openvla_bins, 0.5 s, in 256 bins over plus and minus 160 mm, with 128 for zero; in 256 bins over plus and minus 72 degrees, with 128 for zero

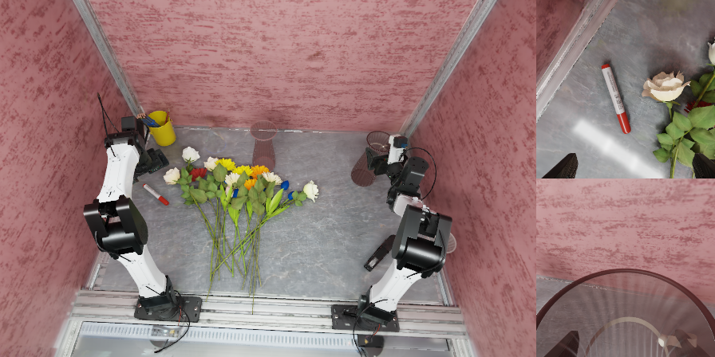R 387 -104 1006, -25 -74 63, 97 -19 17, 76. L -408 -22 989, -14 30 94, 81 -51 29, 91. Camera 988, 1 -54 -84

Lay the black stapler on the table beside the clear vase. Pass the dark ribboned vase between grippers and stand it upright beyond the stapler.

128 134 136 126 127 128 96 117 133 141 127 114 121 254
